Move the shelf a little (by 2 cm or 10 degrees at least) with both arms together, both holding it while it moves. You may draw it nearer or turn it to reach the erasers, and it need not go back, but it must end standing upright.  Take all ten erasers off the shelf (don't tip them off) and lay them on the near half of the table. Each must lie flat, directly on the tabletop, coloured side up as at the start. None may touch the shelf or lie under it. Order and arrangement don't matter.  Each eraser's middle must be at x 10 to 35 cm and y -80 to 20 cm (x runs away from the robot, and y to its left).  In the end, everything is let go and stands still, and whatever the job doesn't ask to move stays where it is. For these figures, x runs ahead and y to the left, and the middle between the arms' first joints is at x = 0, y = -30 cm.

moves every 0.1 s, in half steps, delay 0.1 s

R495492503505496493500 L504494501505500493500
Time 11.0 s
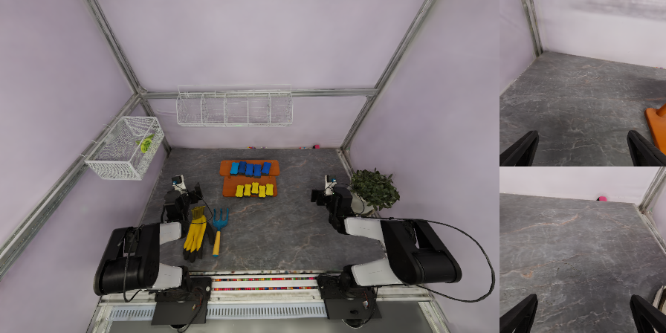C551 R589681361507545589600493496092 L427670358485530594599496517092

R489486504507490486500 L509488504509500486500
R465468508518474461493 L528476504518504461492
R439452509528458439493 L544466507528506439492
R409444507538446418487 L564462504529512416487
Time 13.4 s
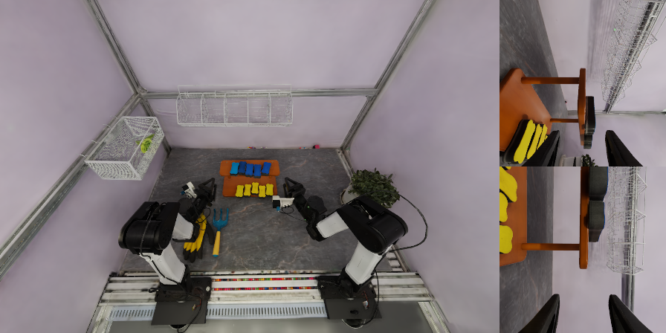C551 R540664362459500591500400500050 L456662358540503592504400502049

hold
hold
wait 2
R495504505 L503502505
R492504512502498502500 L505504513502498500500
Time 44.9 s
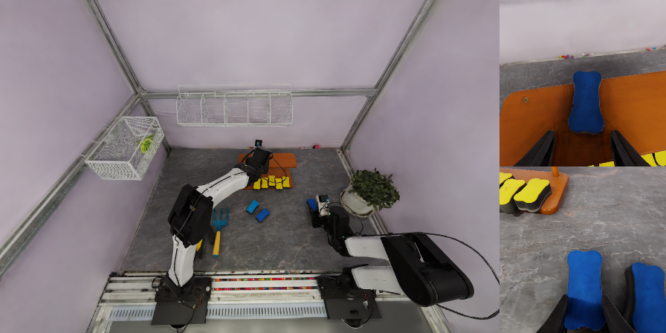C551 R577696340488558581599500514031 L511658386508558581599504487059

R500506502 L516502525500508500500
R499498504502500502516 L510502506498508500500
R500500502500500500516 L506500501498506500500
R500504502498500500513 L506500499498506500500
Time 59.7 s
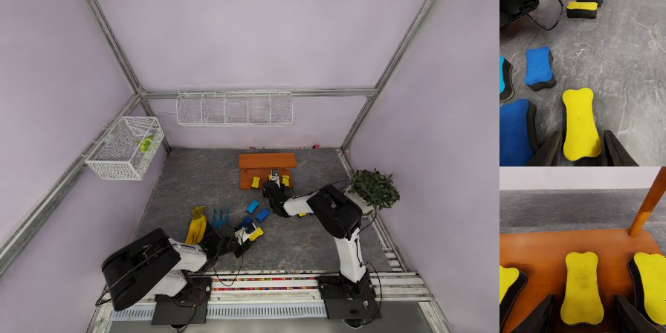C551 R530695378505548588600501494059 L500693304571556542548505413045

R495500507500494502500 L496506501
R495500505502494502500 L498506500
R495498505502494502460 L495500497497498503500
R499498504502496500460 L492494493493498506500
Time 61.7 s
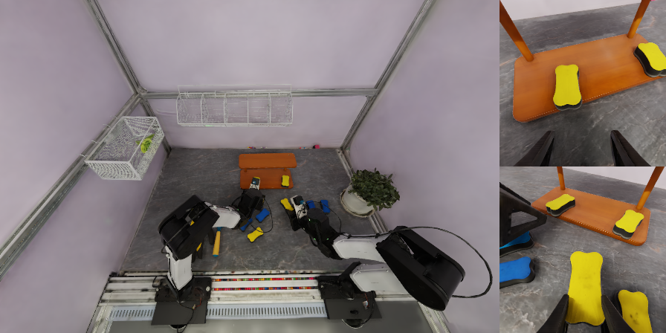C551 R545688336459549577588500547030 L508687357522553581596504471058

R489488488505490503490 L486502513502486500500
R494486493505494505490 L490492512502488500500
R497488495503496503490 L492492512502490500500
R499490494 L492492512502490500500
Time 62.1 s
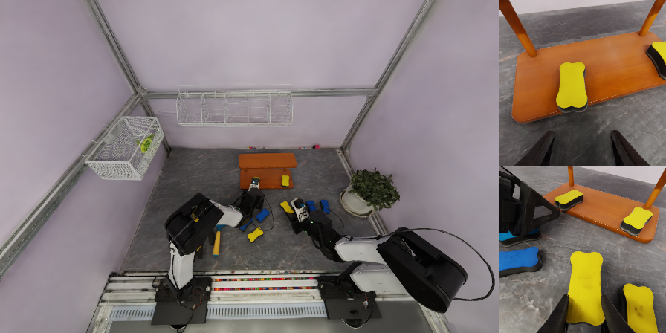C551 R544688334455548575586500552030 L507689359519554582597504475058

R499492494 L492494510502490500500
R499494494 L492496510502490502500
R501496494 L493496508502492502500
R501500496 L495500503
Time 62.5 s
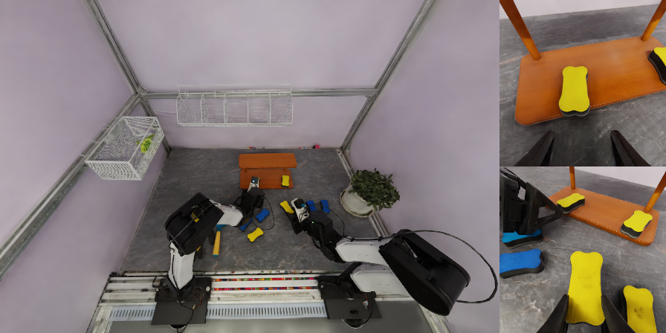C551 R544687334454547575585500552030 L507688360517553583597503478058

R499502496 L496504499
R500506498 L498504498
R500504498 L502504498
R500504498
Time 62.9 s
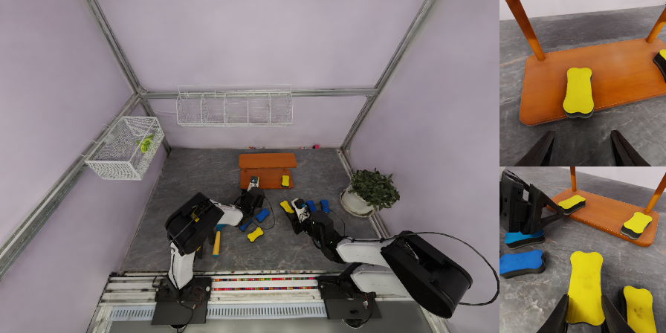C551 R544687333453546575585501553030 L506688360515553584598504480058

R502504498
R502504500
R502504500
hold
hold
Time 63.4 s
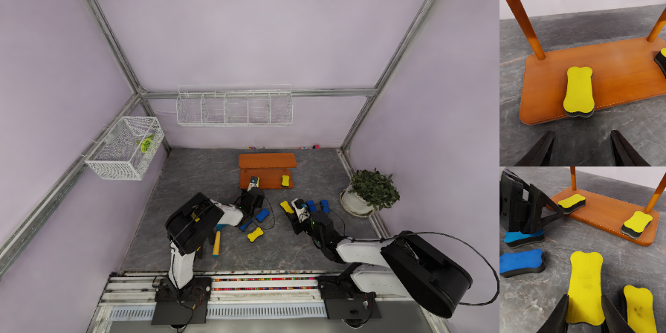C551 R544687333453547575585501553030 L506689360515553584598504480058

hold
R493488504509492504490 L501500504
R483474508521486510490 L502502510
R488496509521486510490 L504506528500502500500
R494514511520490508490 L505510544
R501534504509494502490 L504512558
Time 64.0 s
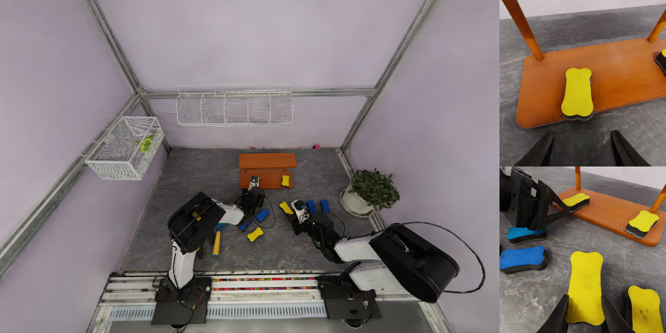C551 R544691333450546573583501556030 L507689362514553584598504481058

R502536498500494498490 L507512560
R495504503504496501490 L509508541
R495492507507496503490 L509506525
R495492505507498503517 L506504507498506502500
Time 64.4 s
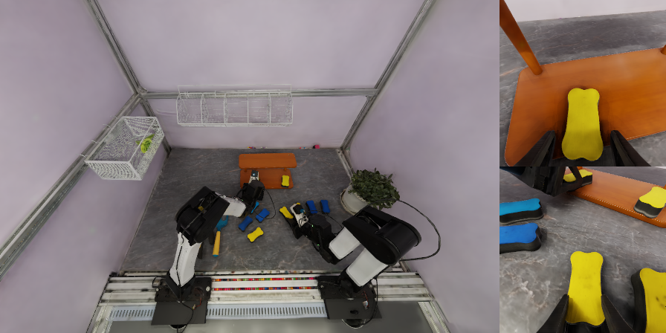C551 R545698332450549571582501557030 L508691371514552584598503482058

R495492505505498503517 L503504503
R497492505504498501513 L500504502
R497490505 L500504502
R497490505 L500504502
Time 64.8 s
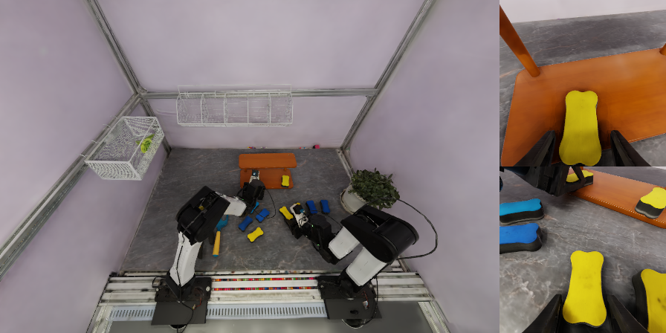C551 R545698332449549571582501558046 L508691372514552584598504481058

R497490507
R500488502500500500500 L500502502498502500460
R502486498498500498500 L502500500498502500460
R504462499498502498500 L502500500498502500476
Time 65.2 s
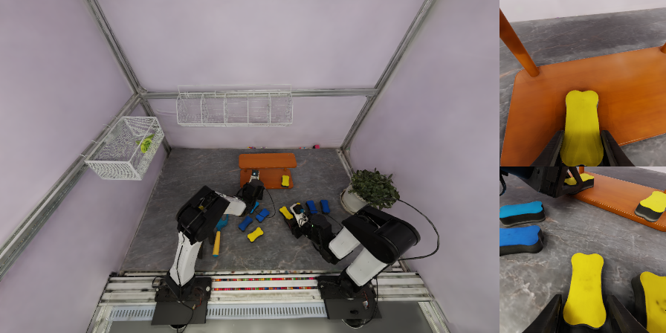C551 R545696332448547572581501558046 L508691372515553584598504480036

R506446501495504497500 L500500498498500500484
R511456522493522497500 L497478497498500500484
R519482541489538496500 L497458497498500500484
R526528562478560494500 L497432484502502498490
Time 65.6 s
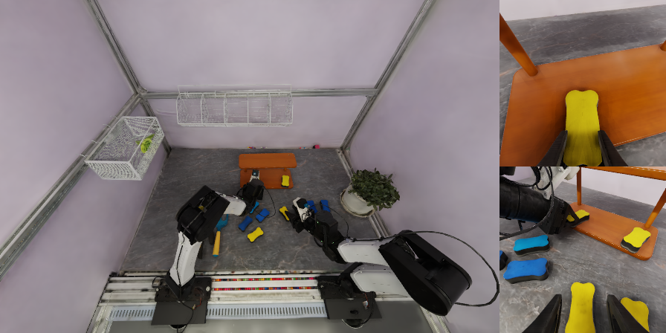C551 R544682336449539577583500556046 L508692372515554583598505479032

R527538576476574495500 L498408474505504495490
R525526595481584498509 L503410428509518492490
R526512603488590501509 L507434382509532494490
R528514600490590502510 L510470340505546497490
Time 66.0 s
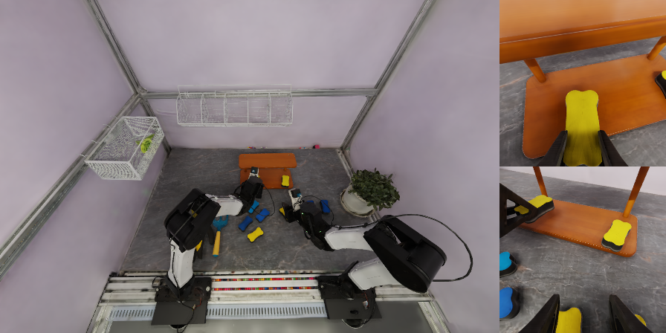C551 R543685348473546584595502530052 L506683366518554582597504476032

R530522592490586502505 L522482329505558497490
R527542568489570498500 L525478333507562494490
R523554548491554496500 L525472341509562492490
R522550518490536494500 L527468343508562490490
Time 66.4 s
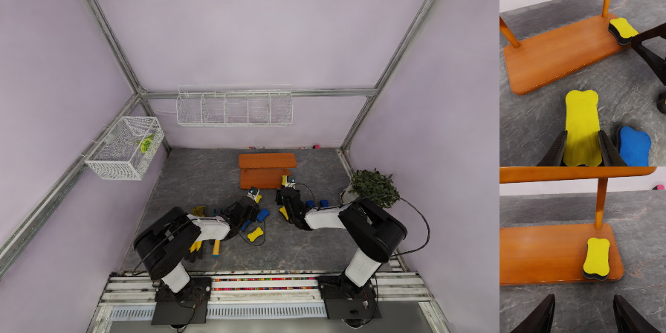C551 R543687364502548588600505495059 L505685338538558572587505450032

R519536502492522493500 L527470343508564490490
R516516497497516495500 L523474342506564490490
R510506498499512496500 L521478340507562492490
R508508498499510494500 L519486353506556490490
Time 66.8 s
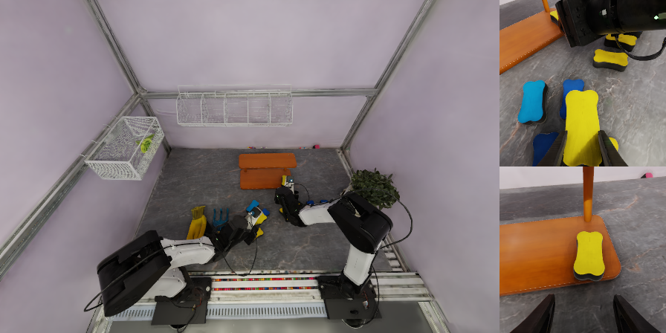C551 R545691366510550586599504486059 L507682313560555558567505426032

R507510496497508495500 L518498365506550490490
R505510497497508495500 L504514407503534495490
R505508497497506497500 L499516439502522498490
R505506497 L500500473503510495490
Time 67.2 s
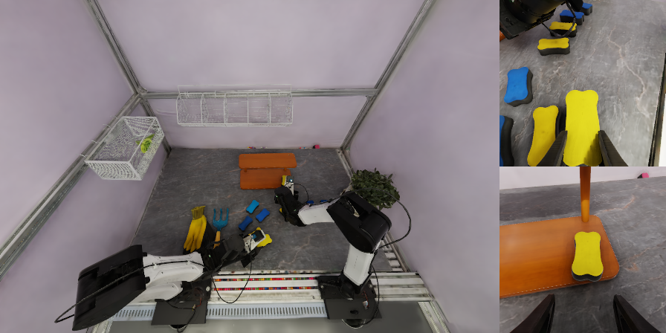C551 R545692366513550586599503484059 L508685293572555541546505412032

R505504497 L505488487502506491490
L504486491502504491490
L505486493502504491490
L505486493504502491490
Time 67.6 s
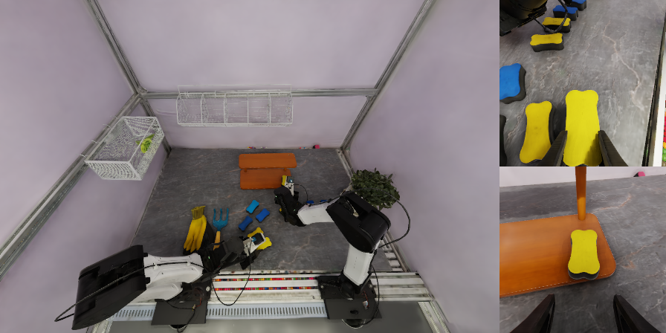C551 R546692366515551585598502482059 L508686292573556539544505410032

L503486493505502493490
L503488495503502493490
L502490500
L500494500
